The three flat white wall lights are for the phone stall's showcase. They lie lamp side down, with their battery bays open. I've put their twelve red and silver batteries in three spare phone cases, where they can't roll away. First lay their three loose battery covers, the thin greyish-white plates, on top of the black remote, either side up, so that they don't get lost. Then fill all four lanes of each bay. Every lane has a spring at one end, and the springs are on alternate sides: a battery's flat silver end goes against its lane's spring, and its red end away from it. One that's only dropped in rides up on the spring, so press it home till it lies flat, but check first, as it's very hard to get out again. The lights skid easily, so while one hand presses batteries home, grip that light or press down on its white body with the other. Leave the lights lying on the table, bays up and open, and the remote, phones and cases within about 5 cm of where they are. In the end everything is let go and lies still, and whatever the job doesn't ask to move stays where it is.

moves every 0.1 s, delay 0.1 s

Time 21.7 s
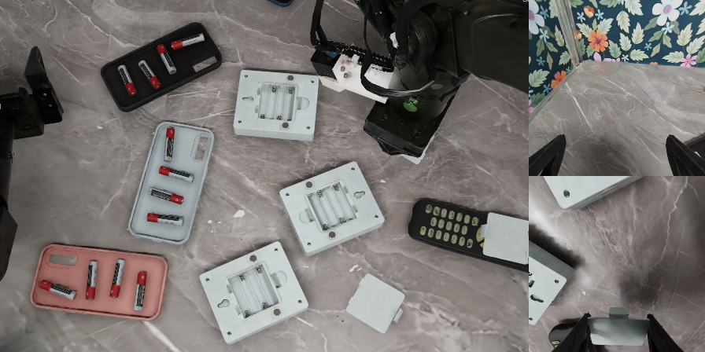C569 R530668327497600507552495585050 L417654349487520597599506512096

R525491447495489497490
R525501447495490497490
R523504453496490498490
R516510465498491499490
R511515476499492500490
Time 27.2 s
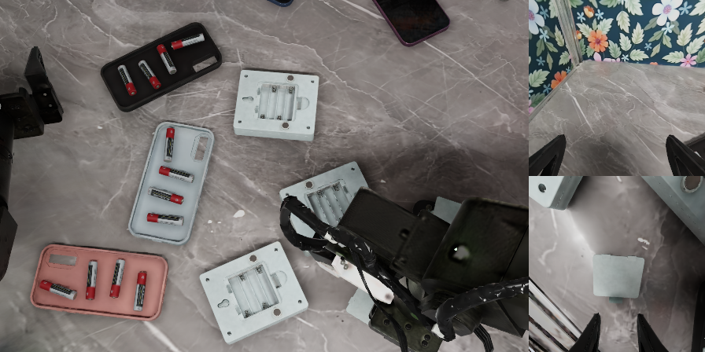C569 R527675277495600504552499585033 L417654349487520597599506512096

R494512501501504501500
R495509502501503501500
R495506503
R496504504
R497504503
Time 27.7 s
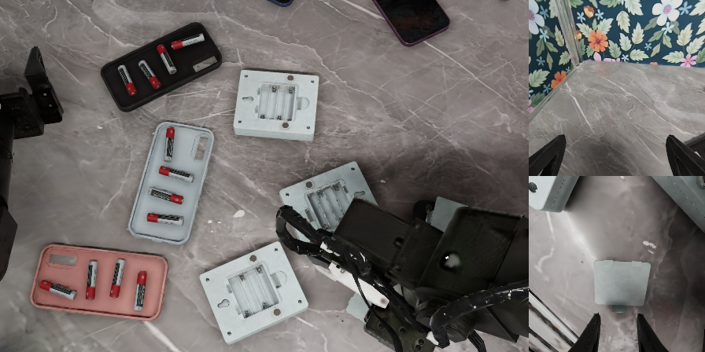C569 R526677276495600504554499584033 L417654349487520597599506512096

R497504503
R497504503
R498503502
R499502502
hold
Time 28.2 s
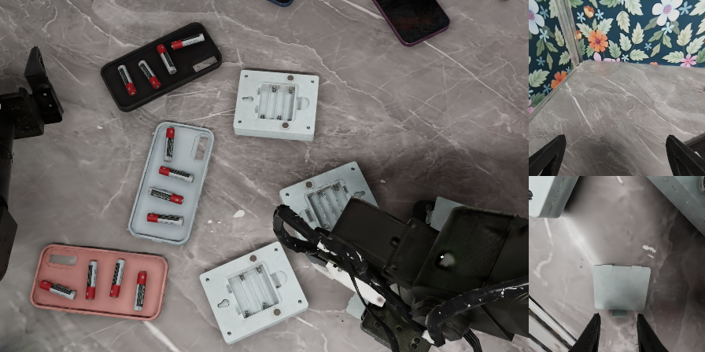C569 R525678277495600505555499584033 L417654349487520597599506512096

hold
hold
hold
R503505499498500497500
R504510498497500495500
R505513497496500493500
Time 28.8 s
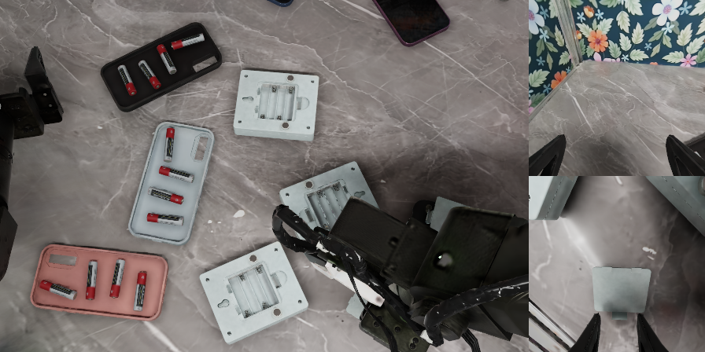C569 R525679277496600504555499584033 L417654349487520597599506512096

R505512498496500494500
R503509499497500495500
R502509500498500496500
R502509500498500496475
R502509500499500497475
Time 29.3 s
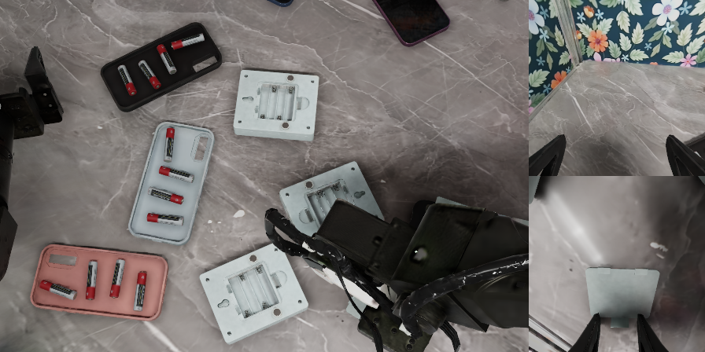C569 R527682276502600500555499584027 L417654349487520597599506512096

R503510499499500498487
R504509498498500498495
R504509498498500498495
R504509498498500498495
R503509498
R503508498
R500495500502500505490
